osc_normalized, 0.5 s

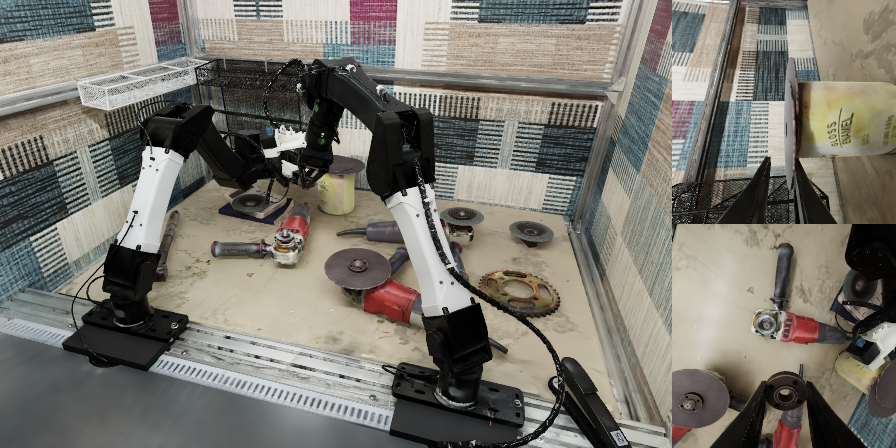R 321 62 215, 7 33 -94, 91 36 19, 39. L 567 145 150, 70 -71 -8, -7 4 -100, 23. Camera -531 -268 600, 84 26 -48, 29 -96 -1

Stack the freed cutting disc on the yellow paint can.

[0.000, 0.000, 0.000, 0.000, 0.000, 0.000, 1.00, -0.001, 0.004, -0.002, -0.002, 0.003, 0.000, -0.78]
